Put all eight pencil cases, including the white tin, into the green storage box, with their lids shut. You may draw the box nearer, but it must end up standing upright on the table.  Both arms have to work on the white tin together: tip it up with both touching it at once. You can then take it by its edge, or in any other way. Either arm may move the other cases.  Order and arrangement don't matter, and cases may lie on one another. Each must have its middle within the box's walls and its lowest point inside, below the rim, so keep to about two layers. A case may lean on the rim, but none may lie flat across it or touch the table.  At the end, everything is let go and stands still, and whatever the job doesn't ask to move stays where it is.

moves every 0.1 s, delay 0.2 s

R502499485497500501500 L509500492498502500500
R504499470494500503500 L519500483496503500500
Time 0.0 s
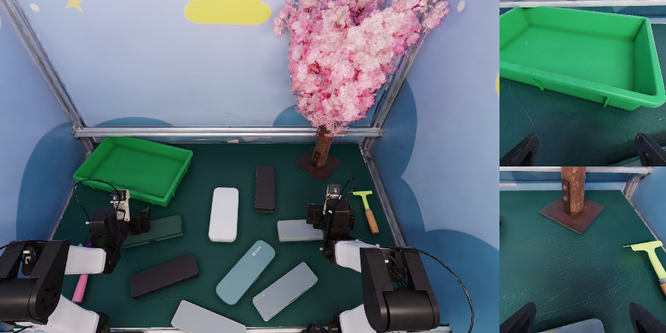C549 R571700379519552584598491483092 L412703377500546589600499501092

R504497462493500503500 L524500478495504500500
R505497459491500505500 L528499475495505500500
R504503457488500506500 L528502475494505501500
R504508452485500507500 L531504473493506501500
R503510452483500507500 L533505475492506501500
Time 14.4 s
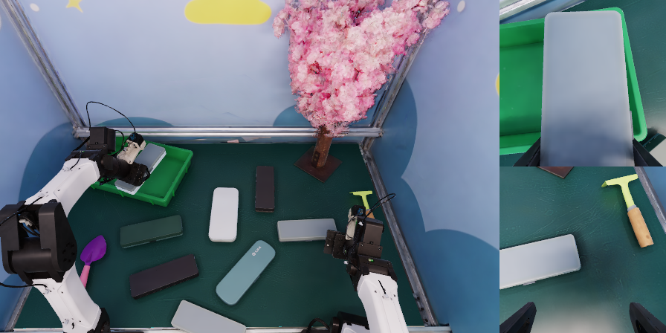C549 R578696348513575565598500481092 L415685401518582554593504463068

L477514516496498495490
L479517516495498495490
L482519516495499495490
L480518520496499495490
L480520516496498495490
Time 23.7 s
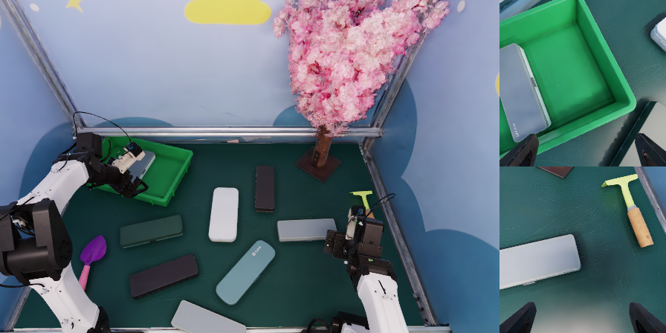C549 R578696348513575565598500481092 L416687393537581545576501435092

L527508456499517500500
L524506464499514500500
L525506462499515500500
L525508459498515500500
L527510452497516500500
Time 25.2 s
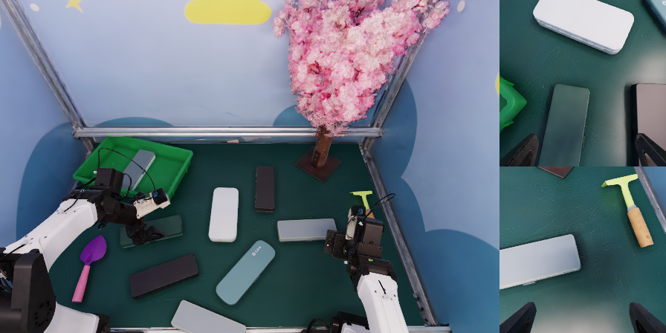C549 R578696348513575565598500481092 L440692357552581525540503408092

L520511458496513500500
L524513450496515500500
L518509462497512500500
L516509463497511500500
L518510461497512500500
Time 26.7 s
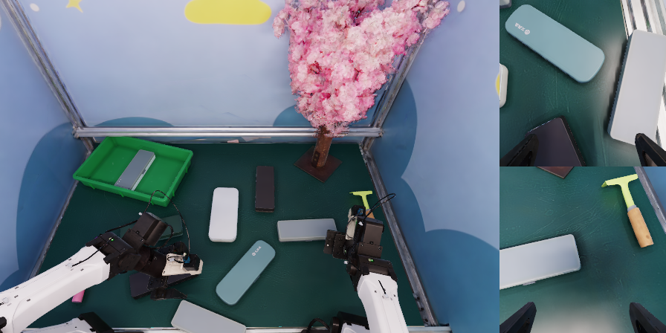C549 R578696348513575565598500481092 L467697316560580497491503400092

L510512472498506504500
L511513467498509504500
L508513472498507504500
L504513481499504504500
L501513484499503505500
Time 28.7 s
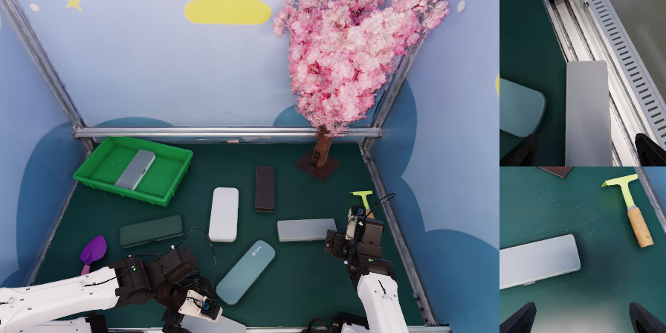C549 R578696348513575565598500481092 L479700295556581480465501406092

L498504499
L498503499
L498502499
hold
hold
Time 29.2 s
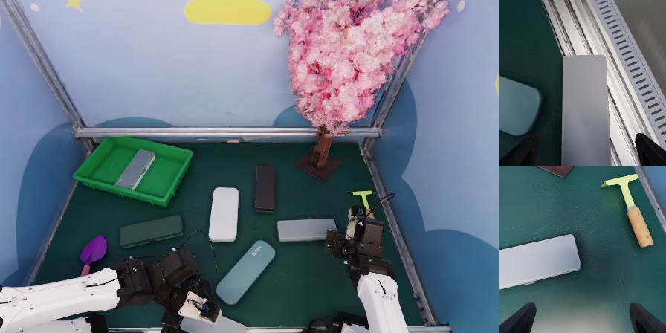C549 R578696348513575565598500481092 L478701294554582481465501406092

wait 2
L505508499
L509517499500500499500
L511522499
L512520500501499497500
L513513504502499495500
L511510506502499495500
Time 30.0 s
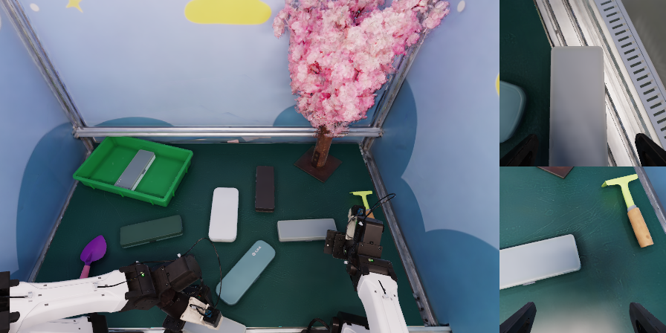C549 R578696348513575565598500481092 L477708292550584478465497406092

L509505507502499495500
L508504506502499495500
L507504504502500496500
L506506504502500497500
L506506504501500497500
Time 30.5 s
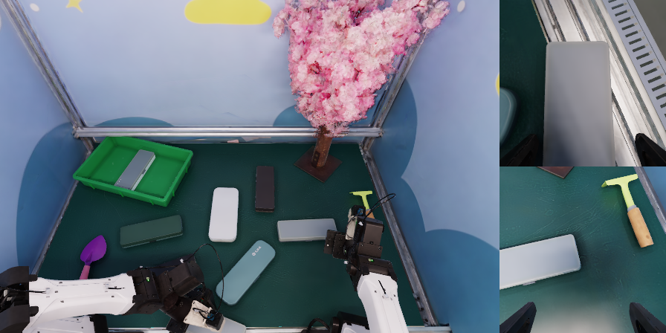C549 R578696348513575565598500481092 L479713292552583479465498406092

L506506504501499497500
L506506504501500497500
L506504504502500497500
L506502504502500497500
L506499503502500497500
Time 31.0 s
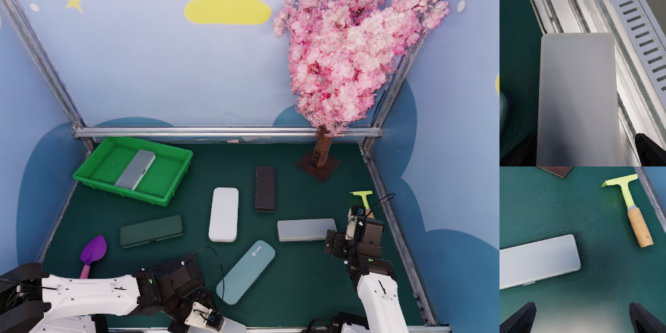C549 R578696348513575565598500481092 L479717292552583479465498406092

L505498503501500497500
L504499503
L503499503
L503499502
L503499501
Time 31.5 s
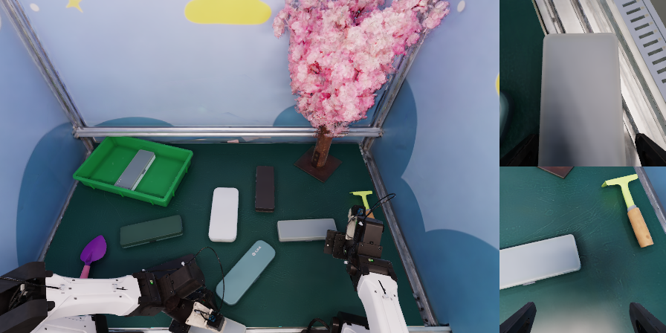C549 R578696348513575565598500481092 L480717293553582480465499406092

L502499501
hold
hold
L500503500
L499506500
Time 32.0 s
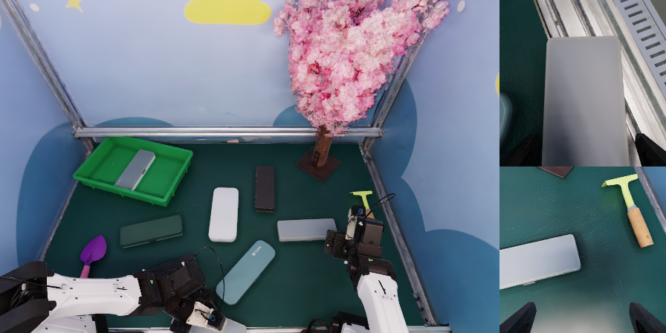C549 R578696348513575565598500481092 L480717293554582480465500406092

L499505499
L500502500
hold
hold
L499501499499500501490
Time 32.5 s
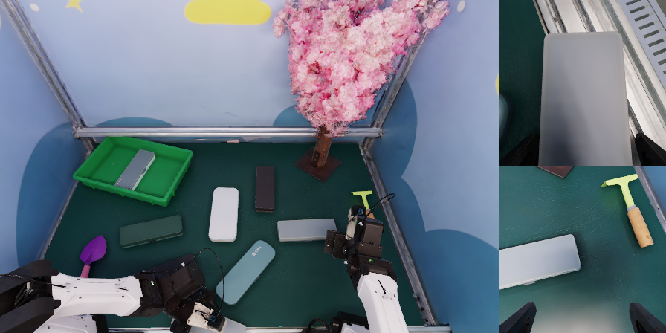C549 R578696348513575565598500481092 L480719293554582480465501406092

L499501499499500501490
L499501499499500501472
L499501499499500501477
L498501499499500501488
L498501499499500501492
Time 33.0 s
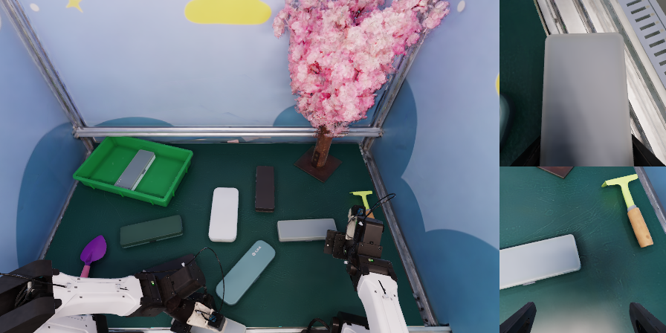C549 R578696348513575565598500481092 L480719293554582480465501406070

L490485495496500503492
L481470490493500506492
L483450503496497504490
L490438518501495500490
L491450531503491498490
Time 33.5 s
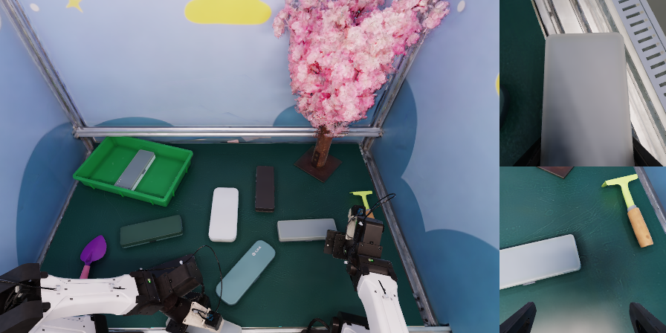C549 R578696348513575565598500481092 L477715292551583478466496406068

L487467534503490499490
L483481534502489499490
L489484524502493498490
L493484528503493497490
L493485533503491496490
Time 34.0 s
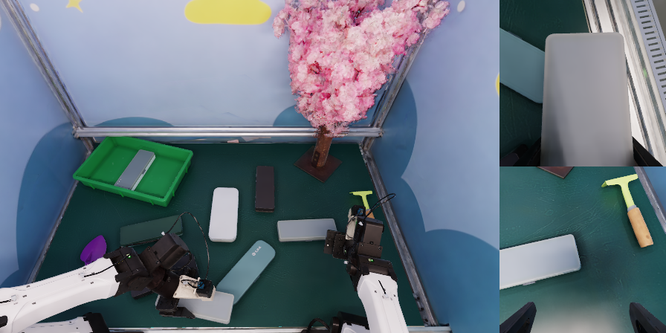C549 R578696348513575565598500481092 L472702306554583488483496402068

L490487542503488497490
L494490532503492497490
L494488531503492497490
L493486534504491497490
L490484543505488497490
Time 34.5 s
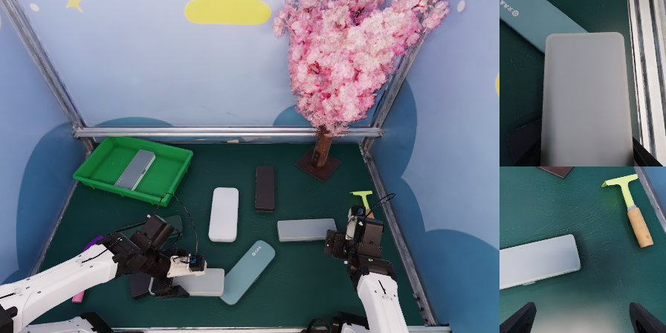C549 R578696348513575565598500481092 L466701318555584496500495400068

L493485535505491497490
L492486535505491497490
L491486538505490497490
L488485545505488498490
L492485539506490498490
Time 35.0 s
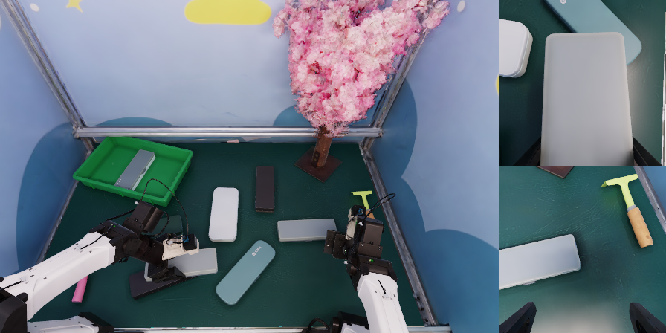C549 R578696348513575565598500481092 L460699330555584505517495402068

L491484540506490498490
L488485542506488498490
L484485549506485499490
L488486541506488499490
L488485542506487500490
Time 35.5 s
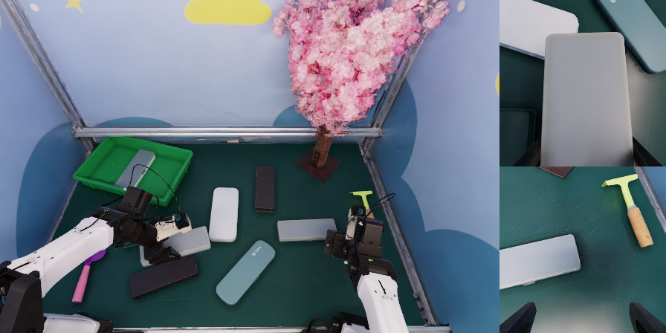C549 R578696348513575565598500481092 L453698343553583514533495406068

L485485544506485500490
L481485551506482501490
L484486542506486501490
L484486542506486501490
L482486544505485501490
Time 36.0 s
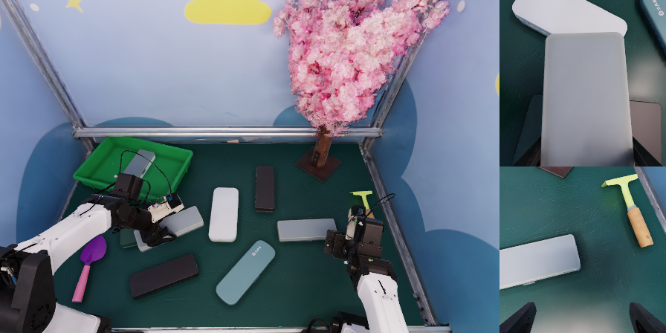C549 R578696348513575565598500481092 L448696355551583523547495412068

L479485550505482501490
L483486542506485502490
L483485541506485502490
L481485543505484502490
L477484551505482502490
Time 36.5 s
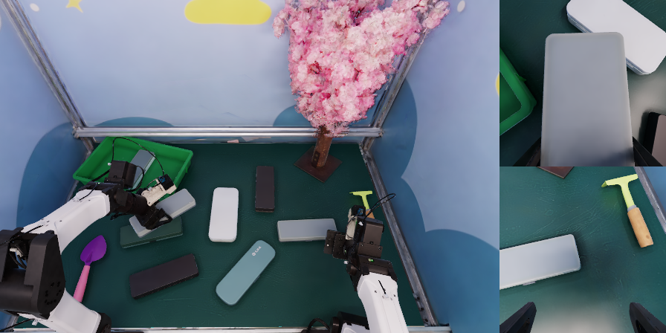C549 R578696348513575565598500481092 L441695369546583531562495422068

L481486541505485502490
L481486539505485502490
L479485541504484502490
L475484548504481502490
L473484550504480502490
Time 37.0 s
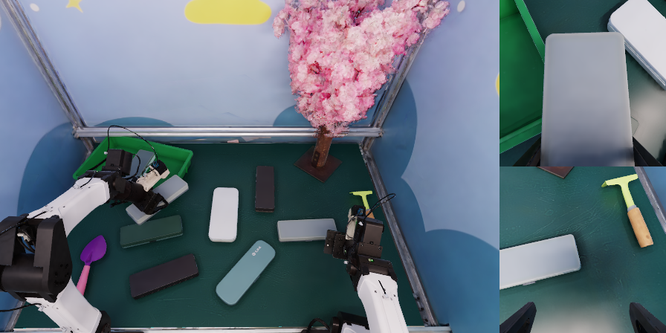C549 R578696348513575565598500481092 L434693382539584539575495435068

L473485548503479502490
L473485547503479502490
L474487547503480502490
L475489544503482502490
L478490539503484503490
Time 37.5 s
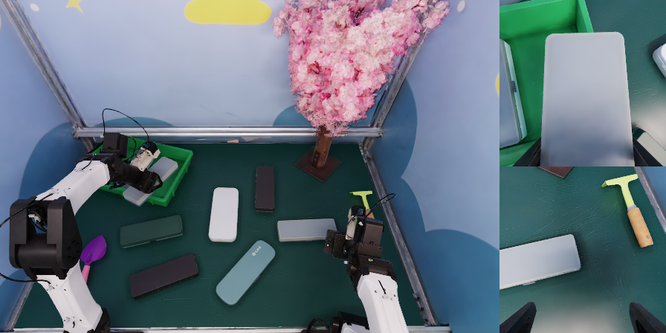C549 R578696348513575565598500481092 L425691399529584546588496453068

L481491533503486503490
L484490527504488503490
L488493523504491503490
L491495520504493503490
L493496519505495503490
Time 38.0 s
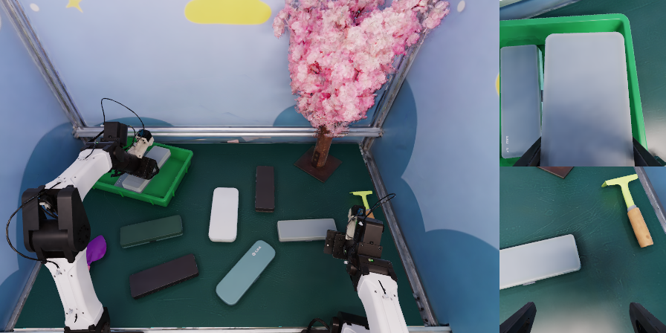C549 R578696348513575565598500481092 L420691410521584550594496466068

L494496518505496502490
L494494519506496502490
L495492521507496502490
L495491522508496503490
L495489520508497503490
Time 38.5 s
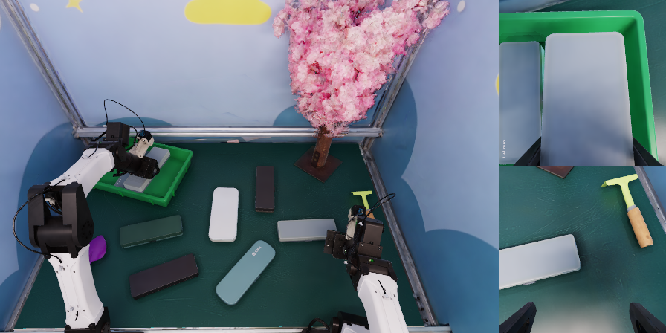C549 R578696348513575565598500481092 L419695412520585548595495469068

L495488518508497503490
L496486517508497503490
L496486516507497503490
L496486515507497503490
L496486515507498502490
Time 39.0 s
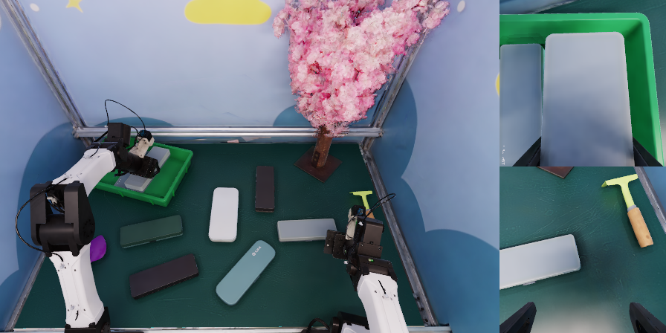C549 R578696348513575565598500481092 L419696414519585550595496470068

L497488512506498502490
L499492508504499501490
L499497504
L501499502
hold
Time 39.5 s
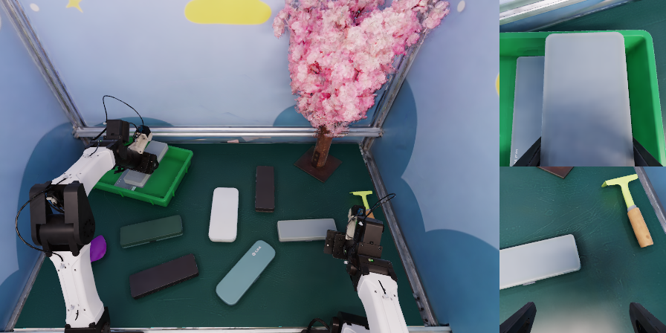C549 R578696348513575565598500481092 L417693417516582555596500472068

hold
hold
hold
L506508510501501500490
L511516520503502500490
L509529520
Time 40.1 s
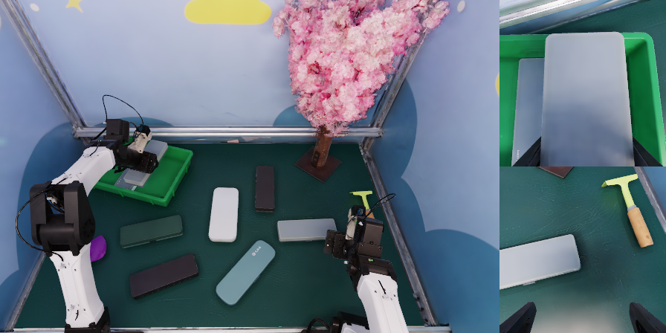C549 R578696348513575565598500481092 L417692418516582555596500473068

L507539512501501500490
L503531505
L499533501
L498536500
L498543497
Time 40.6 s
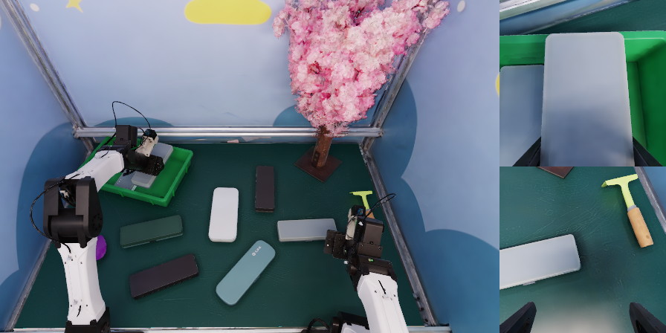C549 R578696348513575565598500481092 L419703424517581557596500471068

L499549494498500500490
L500537494
L500521495498500500490
L500507497
L500506496
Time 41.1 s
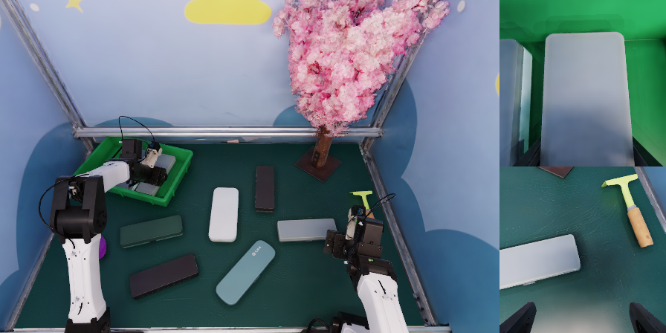C549 R578696348513575565598500481092 L419717423517582555596500471068

L500506495
L500506495
L500506495
L500506495
L500506495499500500514
L500506495499500500513
L500505495498500500509
L499505493496500500500
